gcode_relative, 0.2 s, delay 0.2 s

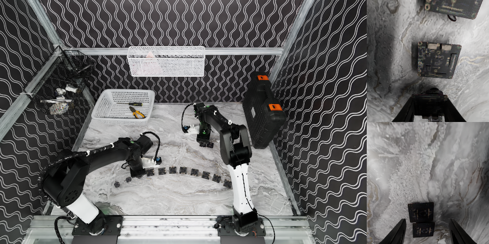R 426 -169 36, 3 0 -100, 98 -19 3, 56. L 230 160 35, 1 3 -100, -95 -30 -2, 37. Camera -125 -62 879, 63 0 -78, 0 -100 0

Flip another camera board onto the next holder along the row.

T1 G91 G1 X-1.9 Y-0.7 Z-1.5 A0.2 B0.3 C0.0 S56.9
T2 G91 G1 X-1.5 Y1.0 Z-1.1 A0.1 B0.1 C0.0 S31.7
